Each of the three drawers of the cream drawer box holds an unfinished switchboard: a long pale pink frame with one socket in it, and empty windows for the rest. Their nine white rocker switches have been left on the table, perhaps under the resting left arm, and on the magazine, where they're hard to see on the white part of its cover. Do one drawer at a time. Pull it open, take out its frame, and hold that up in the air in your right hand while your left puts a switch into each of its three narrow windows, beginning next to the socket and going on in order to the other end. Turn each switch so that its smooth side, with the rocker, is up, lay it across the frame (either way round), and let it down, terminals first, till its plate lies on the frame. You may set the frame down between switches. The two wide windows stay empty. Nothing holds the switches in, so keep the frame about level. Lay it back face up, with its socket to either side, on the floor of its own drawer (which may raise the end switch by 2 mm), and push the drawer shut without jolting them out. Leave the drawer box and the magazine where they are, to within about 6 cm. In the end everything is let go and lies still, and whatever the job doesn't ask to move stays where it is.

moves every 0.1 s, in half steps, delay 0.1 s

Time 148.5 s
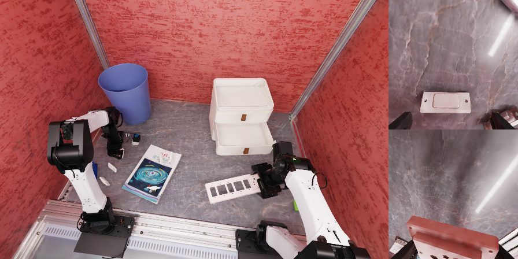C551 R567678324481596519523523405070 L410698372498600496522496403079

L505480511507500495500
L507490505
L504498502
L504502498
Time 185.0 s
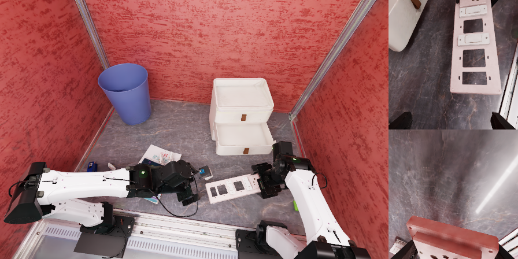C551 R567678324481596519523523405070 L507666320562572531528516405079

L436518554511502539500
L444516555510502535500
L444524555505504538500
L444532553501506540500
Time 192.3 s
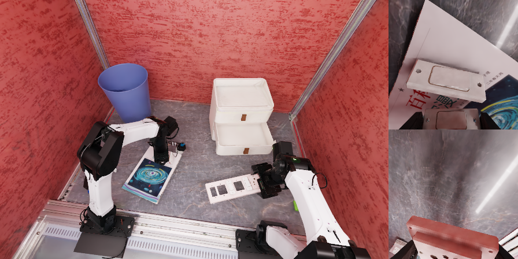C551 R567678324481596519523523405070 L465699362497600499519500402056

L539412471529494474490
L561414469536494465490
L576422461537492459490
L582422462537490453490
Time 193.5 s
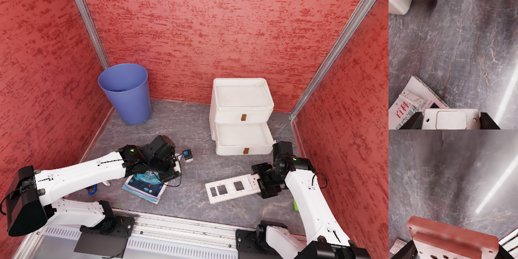C551 R567678324481596519523523405070 L490669334552579531531517406056

L565412458509504442490
L563414458507504445490
L566402462507506441490
L572388463506506435490
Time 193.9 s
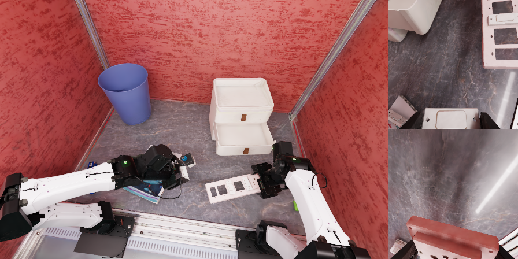C551 R567678324481596519523523405070 L497662326568567530531511405056

L578384462506508429490
L583386456505510427490
L576420459501510441490
L570448465498508454490
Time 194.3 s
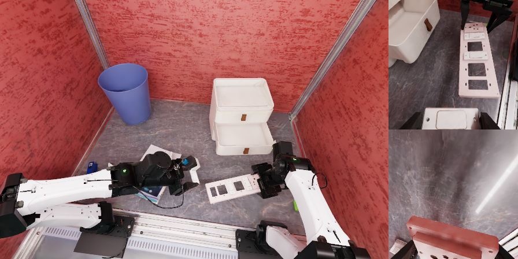C551 R567678324481596519523523405070 L507655319584549525527503404056

L558478479496504470490
L545498487496502480490
L531486492500500484490
L530480496502500484490
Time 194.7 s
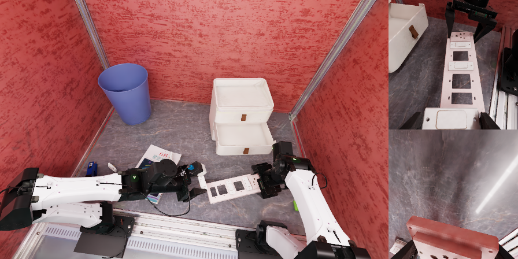C551 R567678324481596519523523405070 L513660316585548521526497403056

L530476496504500483490
L526476497504500483490
L526478497504500483490
L526474499506500483490
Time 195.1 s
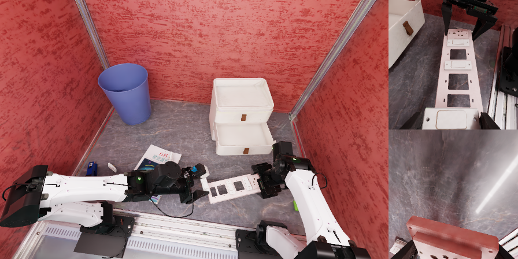C551 R567678324481596519523523405070 L515662315586548520525495403056

L528474499506500483490
L528474499506500483490
L526474499506500483490
L526476501506498483490
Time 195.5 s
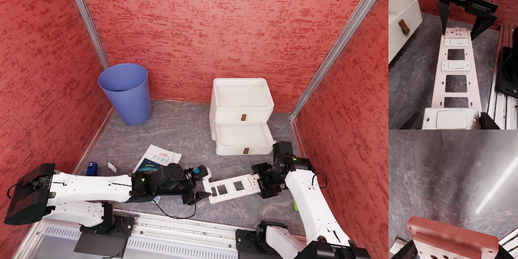C551 R567678324481596519523523405070 L518664315586547519524495403056

L524474499506498485490
L520470500506498485490
L516464502506498485490
L515462504506498483490
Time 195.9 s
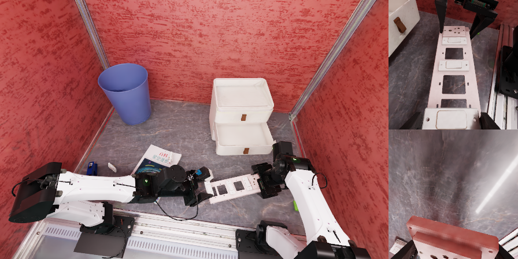C551 R567678324481596519523523405070 L519666314586548518524494403056

L515462504506498485490
L515462504506498485490
L512468503507498487490
L508472503505498489490
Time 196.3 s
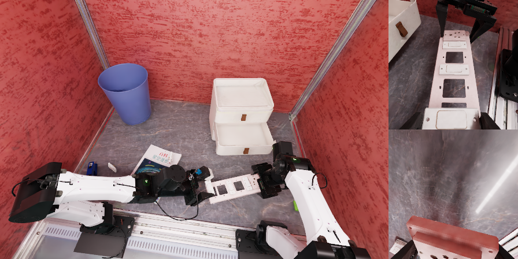C551 R567678324481596519523523405070 L520664315587544520524495403056

L506480501503500492490
L502486502
L500492502
L500496500
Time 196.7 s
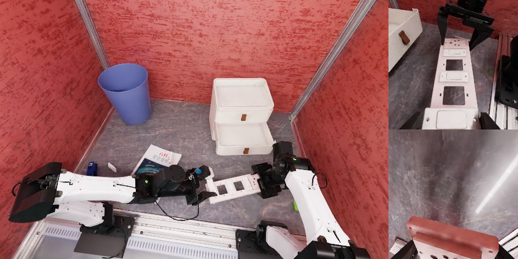C551 R567678324481596519523523405070 L521662315589541520524495403056

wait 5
L502506500
L506516499
L508522499500502496490
L510532499
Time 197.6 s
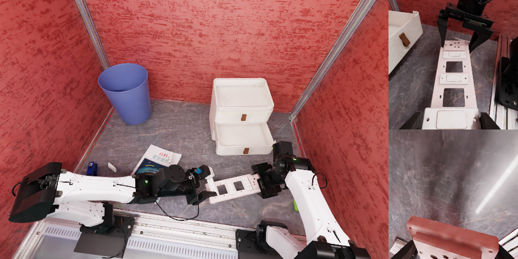C551 R567678324481596519523523405070 L521660315590539521524495403056

L510544499500502498490
L512544497
L508544497
L507542495
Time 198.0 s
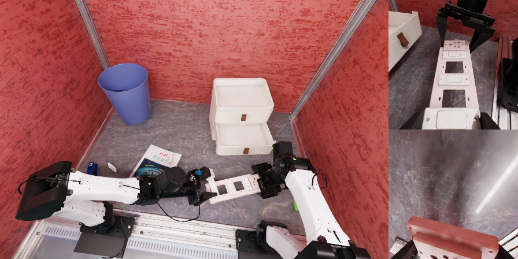C551 R567678324481596519523523405070 L523665315590537521524495403056

L503540494
L501536494
L501530494
L499528494
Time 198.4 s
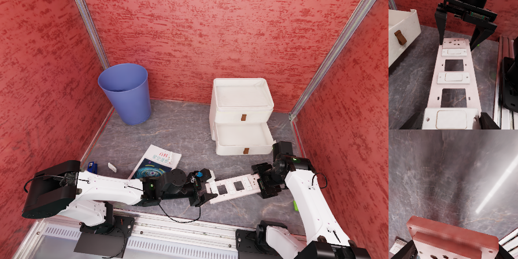C551 R567678324481596519523523405070 L524667315591536521524495403056

L499532494
L497536494497502506490
L497540494497502506490
L497540494497502506490
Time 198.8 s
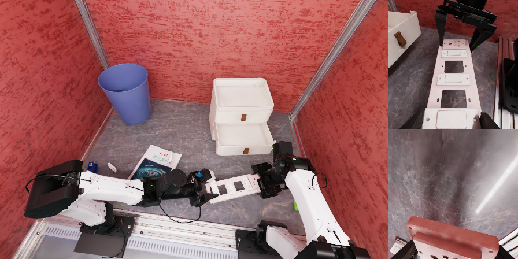C551 R567678324481596519523523405070 L524667315591535521524495403056

L497540494497502506490
L499540494497502506490
L499538494497502506490
L497536494497502506490
